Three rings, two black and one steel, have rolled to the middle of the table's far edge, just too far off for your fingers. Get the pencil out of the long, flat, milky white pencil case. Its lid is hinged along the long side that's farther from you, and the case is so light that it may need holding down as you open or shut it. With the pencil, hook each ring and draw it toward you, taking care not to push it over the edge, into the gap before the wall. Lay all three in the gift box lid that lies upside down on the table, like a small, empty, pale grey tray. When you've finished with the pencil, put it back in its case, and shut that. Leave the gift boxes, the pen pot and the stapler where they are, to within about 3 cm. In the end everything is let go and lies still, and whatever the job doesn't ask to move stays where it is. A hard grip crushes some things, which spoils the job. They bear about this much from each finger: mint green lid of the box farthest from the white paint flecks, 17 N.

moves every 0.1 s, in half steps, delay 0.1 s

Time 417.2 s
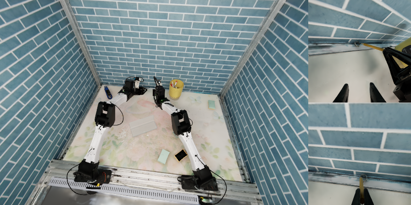C551 R510697455494517598600498506006 L483700442563546562576450460030

R510562499492502497500
R510538499
R508518501
R506518500498500498500
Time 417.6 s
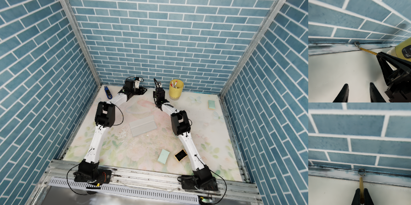C551 R511703455495519598600497506006 L483700442563546562576450460030

R504518500500500500500
R504516502
R504514502
R502510502
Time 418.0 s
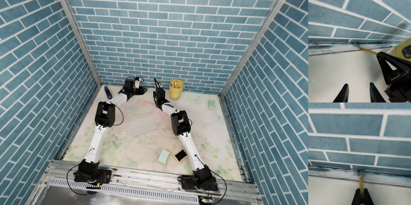C551 R512703455495519598600497506006 L483700442563546562576450459030

R502506500500500500500
R500502500
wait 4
R502506500
R502510500
R502512500
R500512500
R500510500502500500500
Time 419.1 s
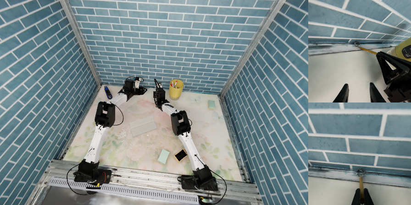C551 R512703455495518598600498506006 L483700442563546562576450459030

R500508500
R500506500
R498502500502500502500
R498504500
R500504500
R500500502
R500500502
R498496502504500502500
R498494502
R498492502
R498490504
R498488504
R498486504506500502500
R498484504506500502500
R498482504506500502500
R498482504506500502500
R498482504506500502500
R498482504506500502500
R498482504506500502500
R498484504506500502500
R498484504506500502500
R498484504506500504500
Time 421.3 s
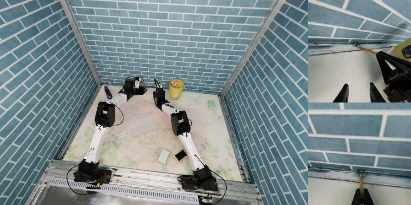C551 R512703455495518598600498506006 L483700442563546562576450460030

R498484504506500504500
R498484504506500504500
R498484504506500504500
R498484504506500504500
R498484504506500502500
R498484504506500502500
R500484504506500502500
R500484504504500504500
R500484504
R500484504
R500484504
R500486502
